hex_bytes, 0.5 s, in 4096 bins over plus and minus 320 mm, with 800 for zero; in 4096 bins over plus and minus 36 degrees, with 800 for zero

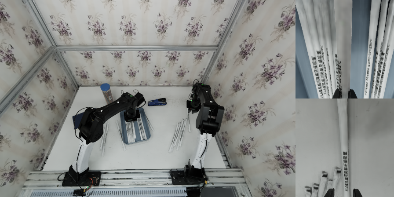R 330 793 541, -2 100 -2, 98 2 -18, 20. L -95 796 461, -1 100 1, 98 1 21, 7. Camera 861, 1 76 65, 100 -1 0

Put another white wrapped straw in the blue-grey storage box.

8028007FA8027FC80EC8180B7FA7FD800800800EE9
